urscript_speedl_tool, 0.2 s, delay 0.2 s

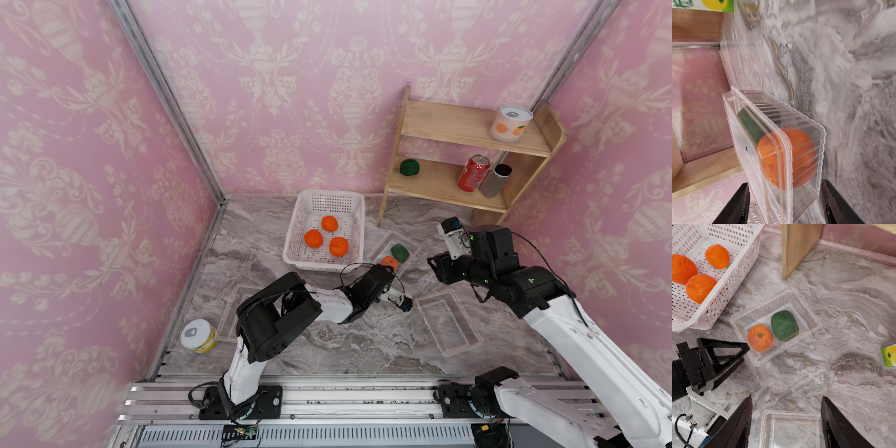R 275 569 345, -21 72 66, 95 -1 31, 51. L 166 737 387, 55 49 67, -32 87 -37, 52. Camera 798, 0 77 63, 100 0 0

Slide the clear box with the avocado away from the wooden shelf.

speedl(in_tool([0.000, 0.000, 0.000, 0.00, 0.00, 0.00]), a=5) # right
rq_move(120) # right
speedl(in_tool([0.007, 0.001, 0.029, 0.00, 0.00, 0.00]), a=5) # left
rq_move(121) # left
